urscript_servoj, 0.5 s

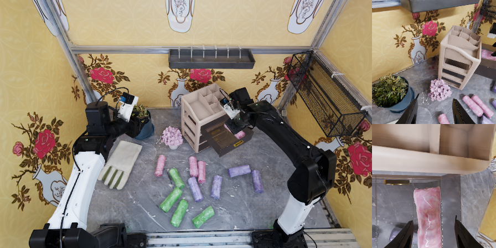R joints 22 103 98 -57 13 -16, 423 -176 227, 53 -4 -85, 48 -81 34, 52. L joints 1 69 68 -24 33 14, 367 216 345, 77 -54 -35, -57 -82 0, 45. Camera -140 63 885, 65 -2 -76, -2 -100 1
servoj([0.3873, 1.7892, 1.7191, -0.9916, 0.2255, -0.2877]) # right
rq_move(109) # right
servoj([0.0116, 1.2128, 1.1822, -0.4116, 0.5726, 0.2464]) # left
rq_move(130) # left

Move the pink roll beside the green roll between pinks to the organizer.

servoj([0.7877, 2.0183, 2.2544, -1.3926, 0.4212, 0.4809]) # right
rq_move(80) # right
